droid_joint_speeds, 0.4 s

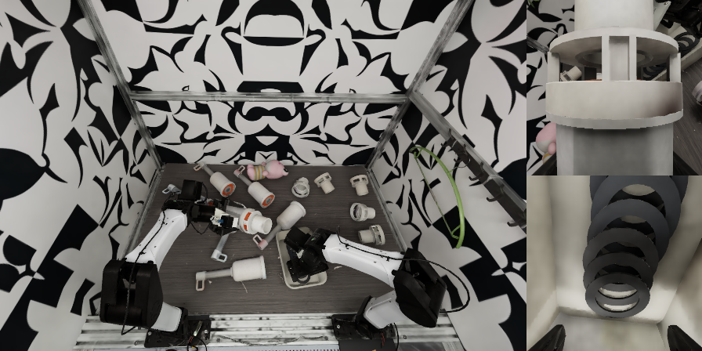R joints 48 88 54 -57 -1 31, 166 -124 53, -2 -1 -100, 28 -96 1, 79. L joints -7 87 65 -39 60 101, 311 118 203, 12 -89 -45, -77 20 -60, 71. Camera -91 66 900, 65 -5 -76, -3 -100 4

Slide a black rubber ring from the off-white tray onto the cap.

[0.01, 0.06, -0.10, 0.16, 0.00, 0.01, 0.08, 0.00, 0.00, 0.00, 0.00, 0.00, 0.00, 0.35]
